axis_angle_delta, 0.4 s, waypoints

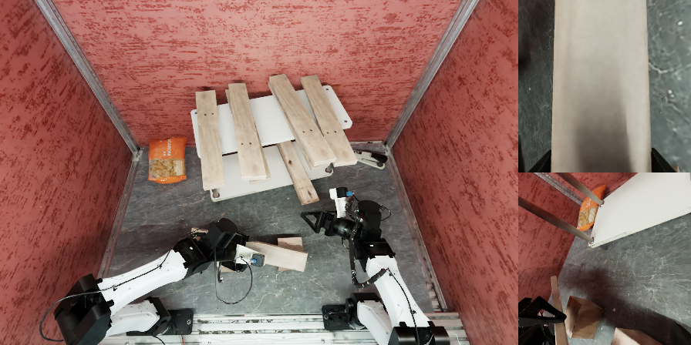R 272 -182 193, 55 76 -35, 34 -59 -74, 91. L 187 15 127, 23 -65 -73, -86 21 -46, 63. Camera -99 -18 1005, 56 0 -83, -3 -100 -2

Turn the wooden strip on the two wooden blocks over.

right position: -2.3 4.4 1.5; rotation: 0.76 0.55 0.34 17.1; gripper: 9.3
left position: 1.4 0.0 4.2; rotation: -0.45 -0.82 -0.36 23.6; gripper: 4.7
